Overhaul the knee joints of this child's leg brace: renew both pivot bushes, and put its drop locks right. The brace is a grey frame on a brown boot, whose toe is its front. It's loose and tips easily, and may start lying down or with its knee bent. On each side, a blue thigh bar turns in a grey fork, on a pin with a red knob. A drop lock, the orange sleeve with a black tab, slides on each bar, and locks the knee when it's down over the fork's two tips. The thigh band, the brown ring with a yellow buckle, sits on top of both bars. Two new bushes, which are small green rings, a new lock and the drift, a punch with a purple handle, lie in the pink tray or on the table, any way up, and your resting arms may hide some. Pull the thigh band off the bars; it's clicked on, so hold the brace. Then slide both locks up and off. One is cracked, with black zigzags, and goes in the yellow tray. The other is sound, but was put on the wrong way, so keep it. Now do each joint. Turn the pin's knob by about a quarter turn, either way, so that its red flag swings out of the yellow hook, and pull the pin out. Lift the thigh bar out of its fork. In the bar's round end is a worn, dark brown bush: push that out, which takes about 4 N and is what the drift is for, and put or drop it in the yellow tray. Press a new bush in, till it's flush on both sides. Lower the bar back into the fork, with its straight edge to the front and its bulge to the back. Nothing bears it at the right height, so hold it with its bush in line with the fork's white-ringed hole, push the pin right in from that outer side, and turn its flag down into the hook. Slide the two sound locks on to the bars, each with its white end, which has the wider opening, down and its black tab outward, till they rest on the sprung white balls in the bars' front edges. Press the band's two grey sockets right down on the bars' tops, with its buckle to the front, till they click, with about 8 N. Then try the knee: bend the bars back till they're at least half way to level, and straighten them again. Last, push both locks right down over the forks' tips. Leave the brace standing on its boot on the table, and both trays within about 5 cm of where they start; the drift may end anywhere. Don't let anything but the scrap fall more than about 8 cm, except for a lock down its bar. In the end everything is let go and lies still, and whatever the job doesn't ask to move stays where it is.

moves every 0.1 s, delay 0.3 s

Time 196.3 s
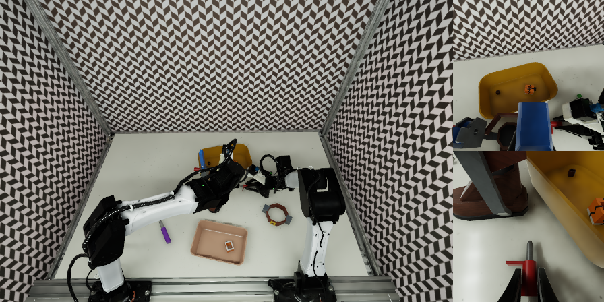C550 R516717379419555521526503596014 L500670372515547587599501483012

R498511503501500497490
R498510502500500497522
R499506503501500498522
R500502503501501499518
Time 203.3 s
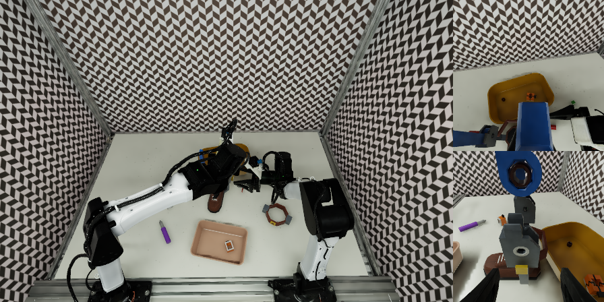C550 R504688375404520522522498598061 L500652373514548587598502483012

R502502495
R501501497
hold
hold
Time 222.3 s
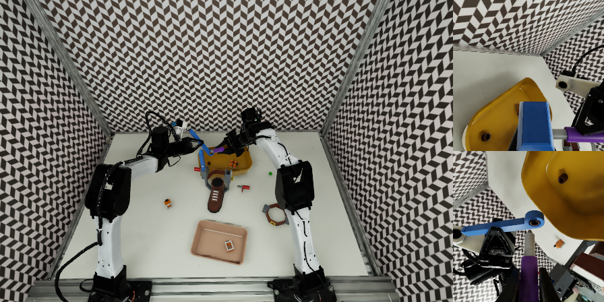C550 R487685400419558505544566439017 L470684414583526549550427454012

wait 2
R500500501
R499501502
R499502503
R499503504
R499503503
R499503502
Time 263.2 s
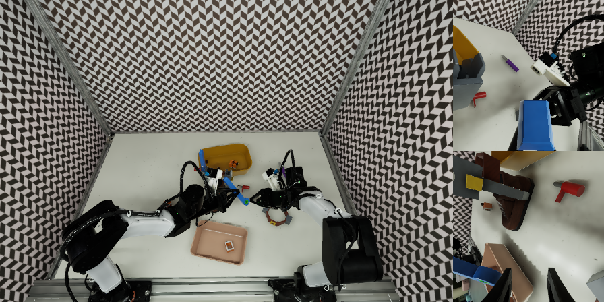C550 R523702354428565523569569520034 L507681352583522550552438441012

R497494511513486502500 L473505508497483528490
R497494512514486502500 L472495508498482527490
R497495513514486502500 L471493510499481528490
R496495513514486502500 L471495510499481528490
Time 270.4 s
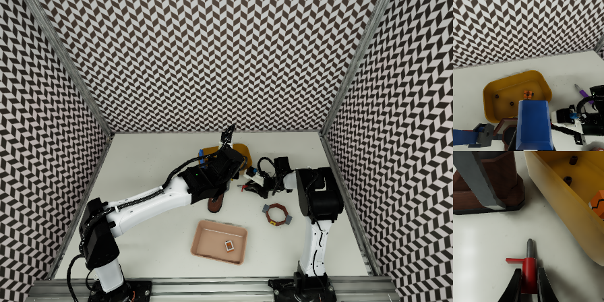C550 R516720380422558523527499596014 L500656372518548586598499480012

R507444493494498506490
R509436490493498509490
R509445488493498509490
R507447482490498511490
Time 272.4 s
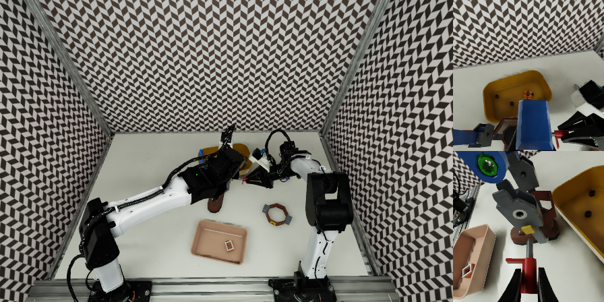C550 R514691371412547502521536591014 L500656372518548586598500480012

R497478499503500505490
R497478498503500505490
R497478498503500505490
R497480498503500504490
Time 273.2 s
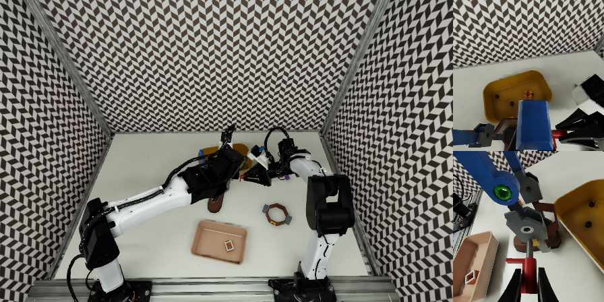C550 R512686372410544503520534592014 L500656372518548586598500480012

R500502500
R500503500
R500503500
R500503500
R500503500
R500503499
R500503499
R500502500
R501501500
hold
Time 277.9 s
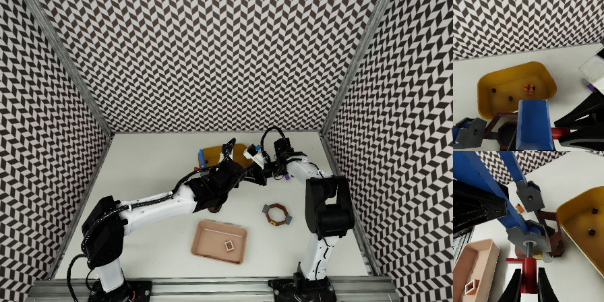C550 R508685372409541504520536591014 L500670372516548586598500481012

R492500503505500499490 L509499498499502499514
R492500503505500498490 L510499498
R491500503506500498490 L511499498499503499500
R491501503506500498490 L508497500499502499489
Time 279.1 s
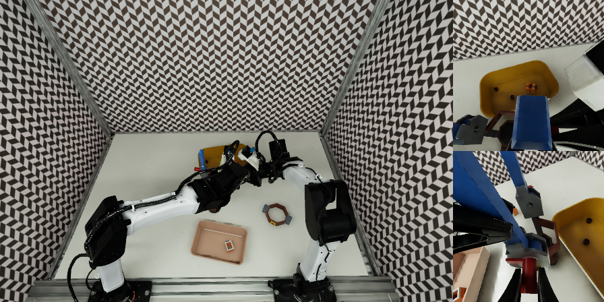C550 R503685373410542509521524595014 L500671372513548587599503484013

R489500504506498499490 L510495498500504496500
R489500503506498499490 L510496498500504496500
R489500503505498499490 L510496497500504496500
R489500503505498499490 L510495497500504496500
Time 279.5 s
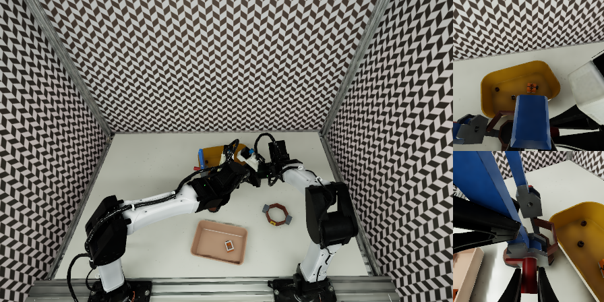C550 R503685373411543513523517596014 L500671372512548587599503484013

R489500503505498499490 L510496497500504497500
R489500503505498499490 L510496497500504497500
R495500502503498500490 L506497499500503496500
R502500502500499500490 L502498500501503496500
R501500502 L499499500501503496500
R500500502 L496500499501503497500
R499500502 L494500499
R499500503 L493499497
R499500503 L493499496
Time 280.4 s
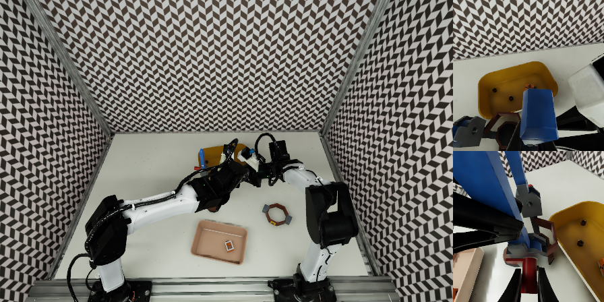C550 R503685373411543513523518596014 L500671373515547587599501483013

R498500503 L493499496
R498500503 L493499496500501501515
R498500503 L492499496500501501515
R499500502 L492499497500500501508
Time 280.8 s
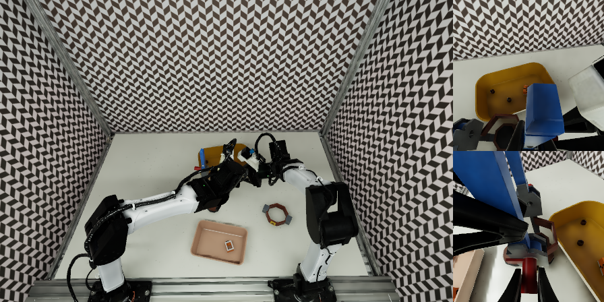C550 R503685373411543513523518596014 L501671374516547587598500482013

R501500502 L491498499
L491497501501498502500
R501500502 L492498501501497502500
L492494492501497502500
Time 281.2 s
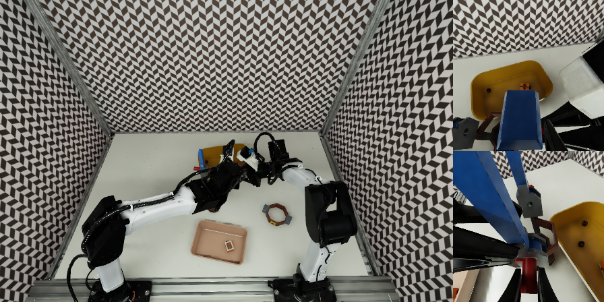C550 R503685373411543512522518596014 L501671372520547586598498478028

R501500502 L492490482501498502500
R500500502507499499490 L490483471
R498500502514497498490 L489478464
R498500502514497498490 L489484475499497501500
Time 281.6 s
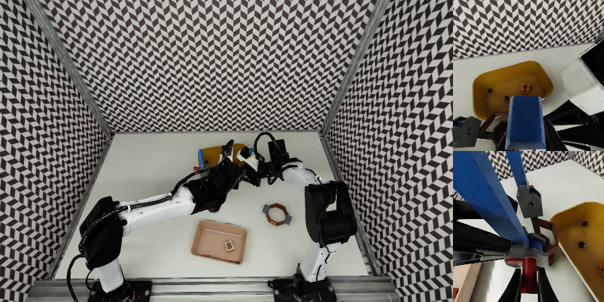C550 R503685373411543512521518596014 L501670371520547586598498478028

R499500502517497497490 L486486475499496502500
R499501502520497496490 L485488475498496504500
R499501502518497496490 L486491478498496504500
R499500501521497495490 L488487478499496503500
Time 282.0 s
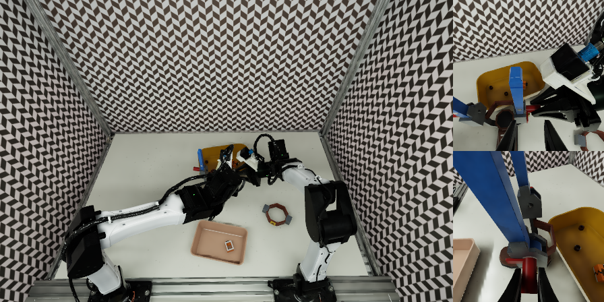C550 R502684374410542513519510598014 L500662360523545586597497475028

R499500501523497495490 L488484481499496502500
R499500501526497495490 L490488488500495501500
R498499501526497494490 L492491494500496501500
R498499501524497495490 L493495501501495501500
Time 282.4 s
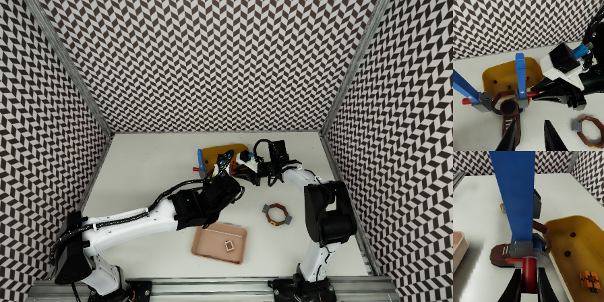C550 R502684375410541515515496599014 L498659353523547585597499475028

R499499501521498495490 L495497503501496501500
R500499501521498496490 L496496503501496500500
R500499501522498496490 L496496503501496500500
R501499502525498496490 L497497502501497500500
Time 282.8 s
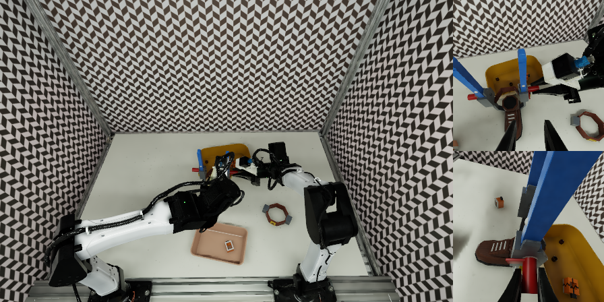C550 R502684376410538520510471595014 L497657350522548585597500475028

R502499502527498496490 L499499502
R502499502528498497490 L500502501
R502499502528499497490 L501502501
R501499501529499497490 L501503500
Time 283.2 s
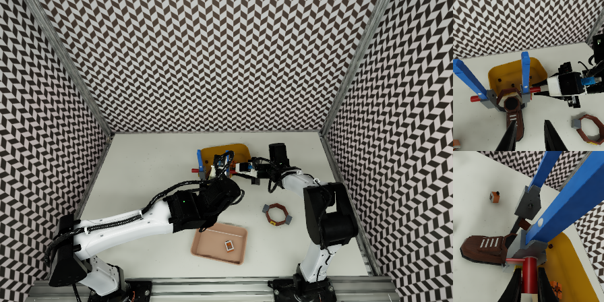C550 R501684376409534524505452588014 L496655350520547586598499478028

R499499500529500498490 L501503500
R500499500529501498490 L501504500
R499499500529502499490 L501503500
R499499500529502499490 L501503500
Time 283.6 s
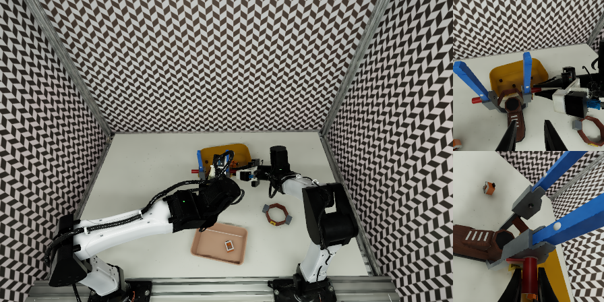C550 R501684376408528529502431572014 L495655350519547586598499479028

R499499500530502499490 L501503500
R500498500530502500490 L501503500
R500498500530503500490 L501503500
R502498501529503500490 L501503500
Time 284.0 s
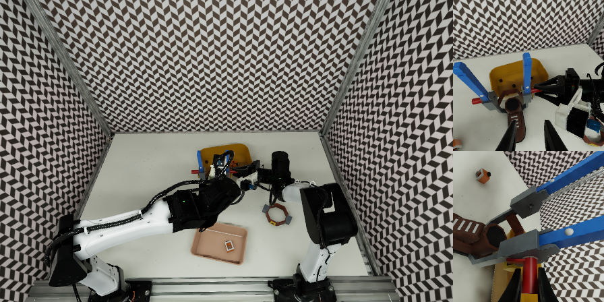C550 R501684376408519534501414551014 L495655350519547586598499479028

R504498501529504500490 L501502500
R504498501526504500490
R504498501524504500490
R504498501517505500490
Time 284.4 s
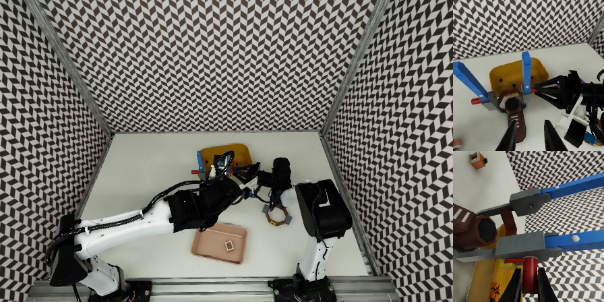C550 R501683376408508537502403525014 L495655350519547586598500479028

R504498501510505501490
R504498501505505501490
R504499501503505501490
R504499501502505501490
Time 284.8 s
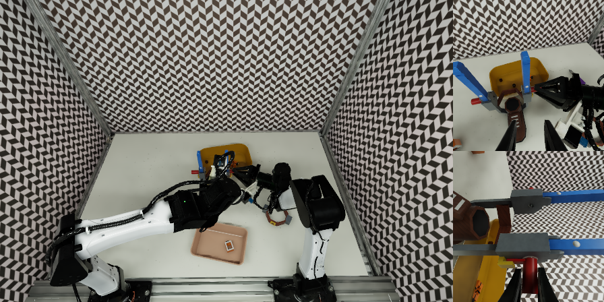C550 R501684375407500538502400504014 L495655350519547586598500479028

R504499501502505501490
R504499502501504500521
R503499502500503500521
R502499503500502500517
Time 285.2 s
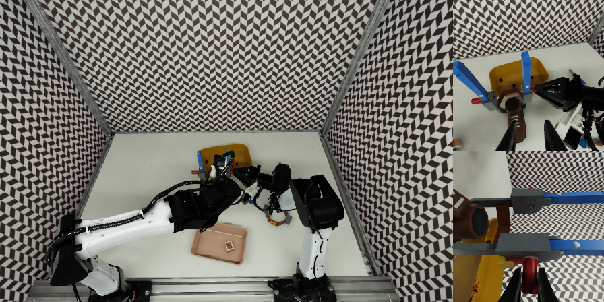C550 R502684375408498539502400501014 L495655350519547586598500479028

R501500502
hold
hold
R507500501
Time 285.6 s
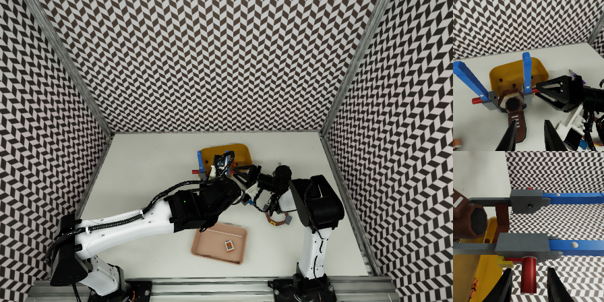C550 R502683375408497540502400499033 L496655350519547586598500479028

R512500501
R514500500
R512499500
R509499497
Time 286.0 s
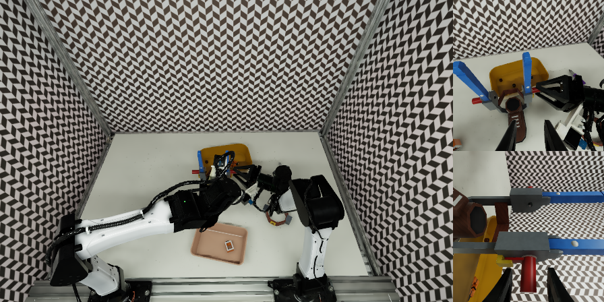C550 R502683375409497541502400499033 L496655350519547586598500479028

R508499496
R509498496
R510497497
R509497496
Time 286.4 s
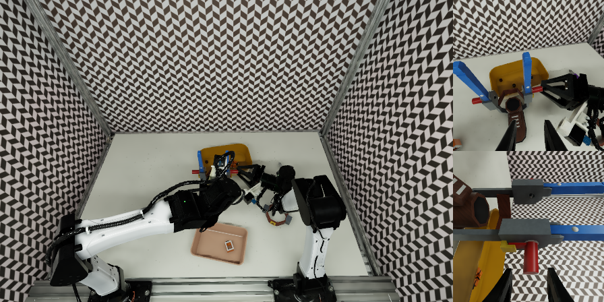C550 R506684376410498543502400500033 L496655350519547586598500479028

R506497496
R503496496
R501496496
R501496497
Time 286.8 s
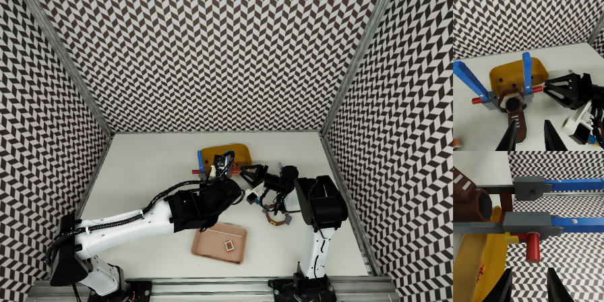C550 R509684376410498543502400500033 L496655350519547586598500479028

R501496497
R501496497
R501496498
R501496498
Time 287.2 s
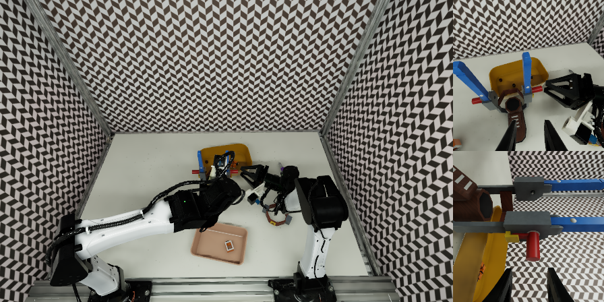C550 R509684376409498542502400500033 L496655350519547586598500479028

R500498499
hold
hold
hold
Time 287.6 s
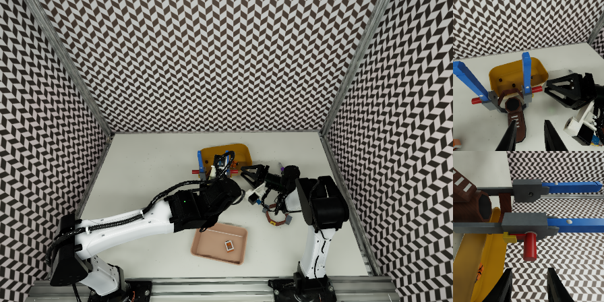C550 R510683375409498541502400500033 L496655350519547586598500479028

R501503488494505501510 L488505498494497500515
R502505475489510501510 L476509496489493499515
R502506466485514501505 L463515495484490498509
R502505469484516502500 L454514496481488497500
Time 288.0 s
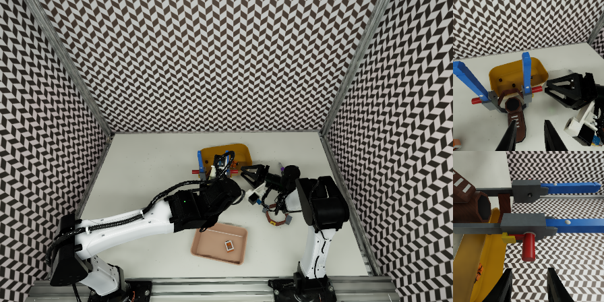C550 R509683375409498541503400500033 L496655350519547586598500479028

R501507483486514501500 L461506497485490496500
R502512487484515501500 L459505496486490495500
R502514487482516501500 L459507496485491495500
R501515485483514501500 L460509498486491496500
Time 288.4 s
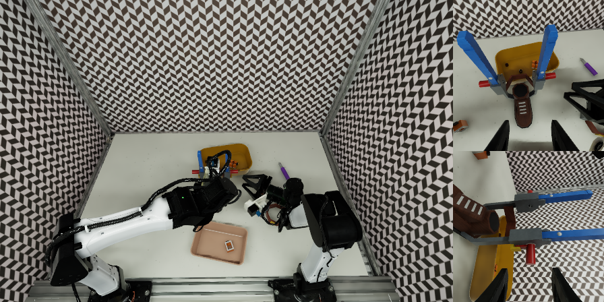C550 R511683363413501550504401511043 L488663350512560579599498487043

R501514485482515501500 L458515499484491497500
R502516487481516501500 L459520498483491497500
R502517487481515500500 L460520498484492498500
R502519488481516500500 L460521498484492497500
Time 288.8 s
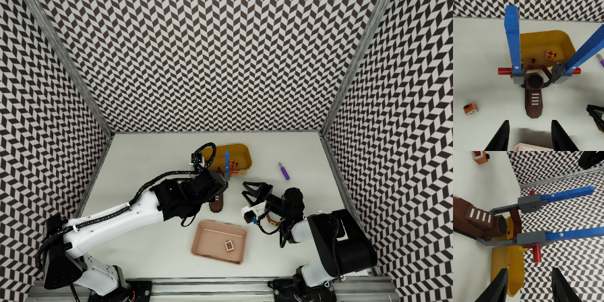C550 R511683357419506558508402520043 L479665351508568573600492496043

R503522489479517500500 L462521498484492496500
R503523488479516500500 L464519499485492496500
R504522489479517499500 L465521500484492496500
R504523489478518499500 L467522500483492496500
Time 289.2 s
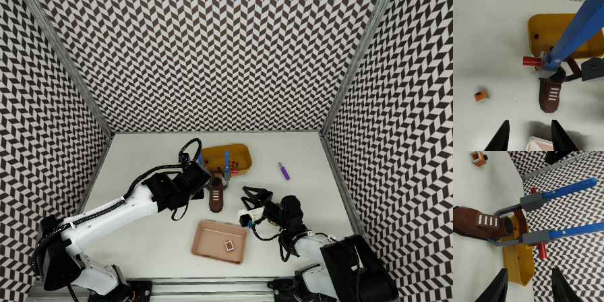C550 R510683351427512567514406532043 L466674353502580560599491508043

R504524490479517498500 L469523499484493497500
R504524490479518498500 L470528498483493498500
R505522491479519498500 L471534498480494498500
R503515493482517498500 L474532497481495499500
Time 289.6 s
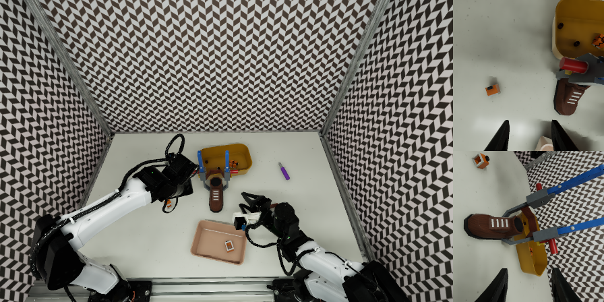C550 R509685346434521572520412544043 L455681356500587549597488521043

R503509495483519499500 L474533497480494499500
R502508495482520500500 L476534495479494498500
R502507495485517499500 L480527494483495498500
R503507495484519499500 L482526494482494498500
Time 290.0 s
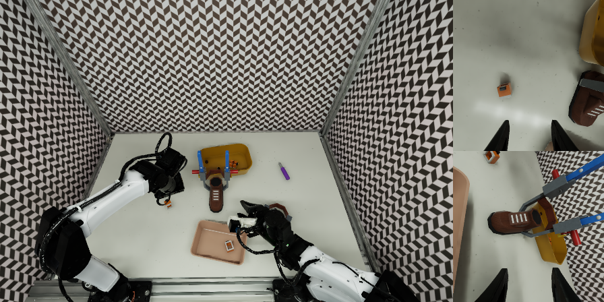C550 R508690342443536574525422557043 L446690359499594535594489532043

R502508493482521499500 L484525493481493497500
R498508490480522499500 L486527493479491497500
R499509490479523499500 L486526492479490497500
R501511490479524499500 L492513490485494497500
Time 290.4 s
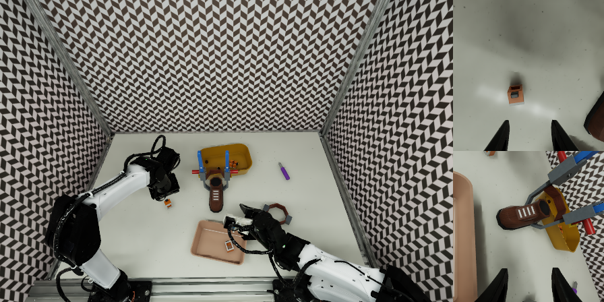C550 R507692339454547575534432564043 L440700360500598519591492541043

R502512489479524499500 L497502490490496498500
R501513488479524498500 L498495490494498499500
R501512488479523498500 L498494492495498500500
R501511487479523498500 L497495492495498500500
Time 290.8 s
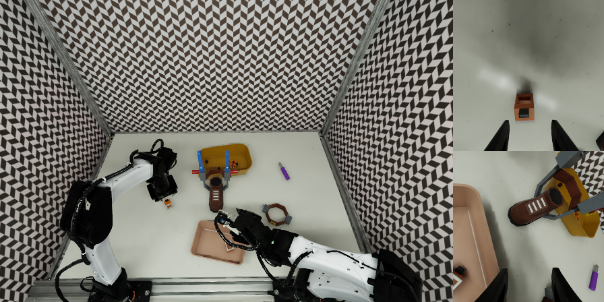C550 R503694336466562570547446570043 L437709360501600503587497549043

R502511486480522498500 L497495492495498500500
R501511484479521498500 L497497493496498500500
R500513482478520497500 L496499493497499501500
R500513481477519497500 L497500495
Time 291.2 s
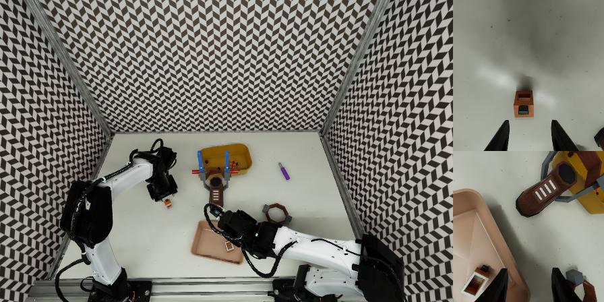C550 R502697333479576562563462568043 L437708360503600502587497549043

R501513479477519498500 L498500498
R502513477477519498500
R503512477477519497500
R502512476476519497500
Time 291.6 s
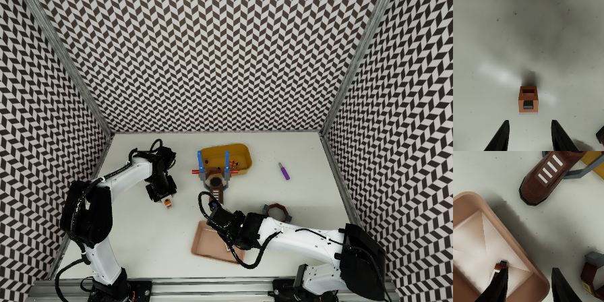C550 R500699330489587548576476560043 L436708358502600499586499550043

R503512475476518497500
R506510480482513496500
R507510482484511496500
R507509483485510495500
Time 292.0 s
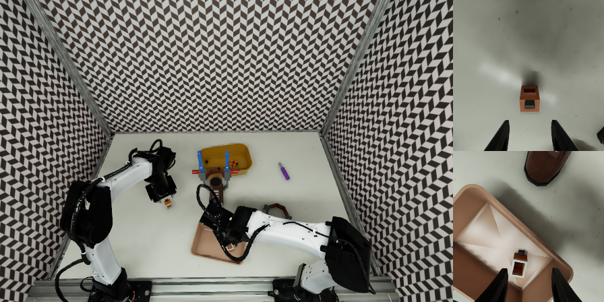C550 R499702324493595531587490549043 L436708358502600498586499550043

R505509485486509495500
R505507487489507495500
R506508489491505495500
R506509491492504495500
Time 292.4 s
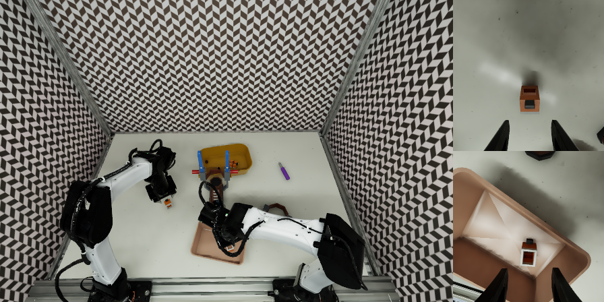C550 R499704320495598517592497538043 L436708358502600498586499550043

R506511492493503495500
R506512492493502495500
R506510493495501495500
R507509495496500494500
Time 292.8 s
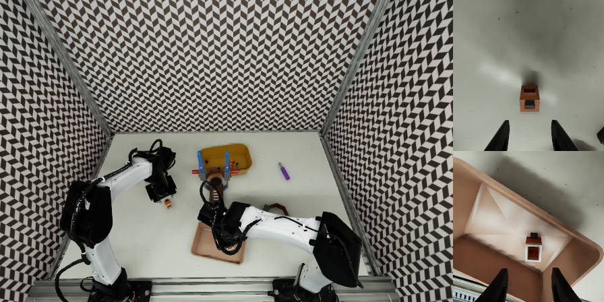C550 R499705318496599511594500533043 L436708358502600498586499550043

R508509496497500494500
R508508496497499494500
R508508496497499494500
R508508496497499494500
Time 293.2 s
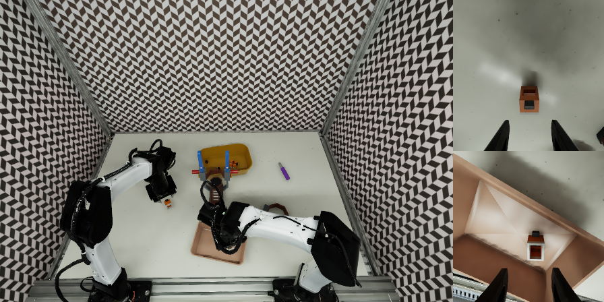C550 R498706317495600508595502530043 L436708358502600499586499550043

R507507497498499495500
R507504497498499496500
R505501498499499497500
R504501499
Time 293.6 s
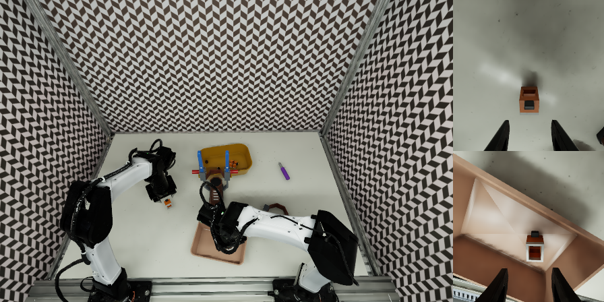C550 R499708316497600507595500530043 L436708358502600499586499550043

R502501499
hold
hold
hold
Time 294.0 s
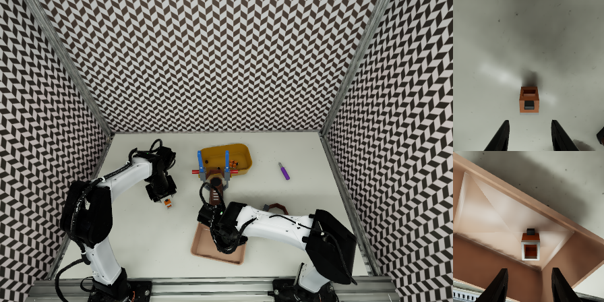C550 R500708316500600506595498530043 L436708358502600499586499550043

R499509501 L500509499
R500518502 L500517499
R499525503 L500524498
R497526504 L500527499
